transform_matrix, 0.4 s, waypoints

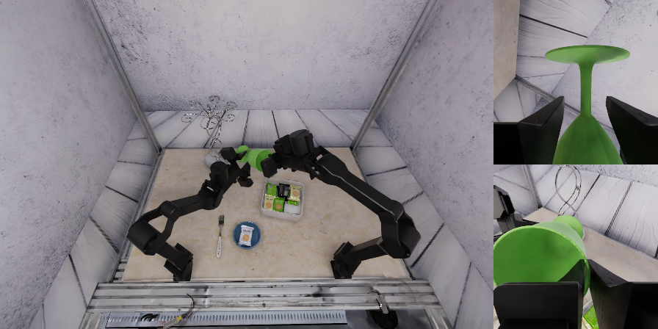R 323 -37 308, 68 53 -51, 61 -80 -3, 1. L 373 53 251, 83 -56 0, 30 44 85, 41. Camera -216 62 878, 66 -1 -75, -1 -100 0
right matrix: 0.419 0.606 0.677 0.323 0.289 -0.795 0.533 -0.037 0.861 -0.028 -0.508 0.308; gripper: 0.001
left matrix: 0.471 0.299 0.830 0.373 0.704 0.440 -0.558 0.053 -0.532 0.847 -0.003 0.251; gripper: 0.041

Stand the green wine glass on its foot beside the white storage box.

right matrix: 0.485 0.626 0.610 0.304 0.371 -0.779 0.505 -0.045 0.792 -0.018 -0.610 0.298; gripper: 0.000
left matrix: 0.471 0.309 0.826 0.328 0.699 0.440 -0.563 0.083 -0.538 0.843 -0.009 0.249; gripper: 0.080
